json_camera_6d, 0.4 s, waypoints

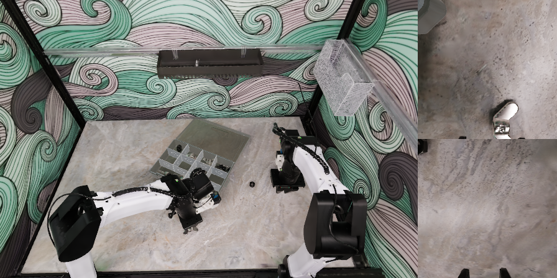R 255 180 844, 1 65 76, 100 1 -2, 25. L -58 280 843, 13 58 81, 42 71 -57, 41. Camera 881, -2 -65 -76
{"right": {"position": [0.255, 0.180, 0.844], "rotation": [0.016, -0.757, 0.653, 1.000, 0.006, -0.017], "gripper": 0.025}, "left": {"position": [-0.058, 0.280, 0.843], "rotation": [0.900, -0.408, 0.151, 0.416, 0.707, -0.572], "gripper": 0.041}}

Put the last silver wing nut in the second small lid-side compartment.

{"right": {"position": [0.255, 0.181, 0.844], "rotation": [0.016, -0.758, 0.652, 1.000, 0.006, -0.017], "gripper": 0.024}, "left": {"position": [-0.062, 0.289, 0.838], "rotation": [0.909, -0.388, 0.151, 0.399, 0.709, -0.581], "gripper": 0.041}}
